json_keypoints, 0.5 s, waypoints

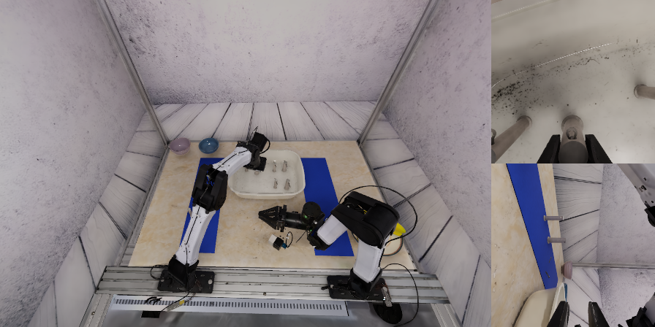R 213 29 128, 17 98 -4, 2 3 100, 14. L 514 52 59, 42 -12 -90, -26 -97 1, 19. Camera -157 50 862, 65 6 -76, 4 -100 -4
{"right": {"points": [192.6, -89.4, 132.4, 212.9, 28.2, 110.8, 213.6, 29.3, 145.1]}, "left": {"points": [464.3, 66.6, 166.9, 509.2, 33.4, 58.9, 519.4, 71.4, 58.6]}}

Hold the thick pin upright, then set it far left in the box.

{"right": {"points": [192.6, -89.3, 132.6, 212.9, 28.2, 110.9, 213.6, 29.4, 145.4]}, "left": {"points": [469.3, 65.9, 179.9, 522.4, 39.5, 74.7, 528.9, 65.2, 74.9]}}
